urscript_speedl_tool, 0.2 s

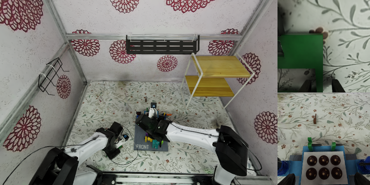R 74 693 393, 4 60 80, 100 1 -5, 85. L -162 815 221, -2 100 -3, 64 -1 -77, 27. Camera 833, -1 76 65, 100 1 0

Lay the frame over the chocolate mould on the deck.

speedl(in_tool([0.000, 0.000, 0.000, 0.00, 0.00, 0.00]), a=5) # right
rq_move(23) # right
speedl(in_tool([0.001, -0.001, 0.001, 0.00, 0.00, 0.00]), a=5) # left
rq_move(184) # left
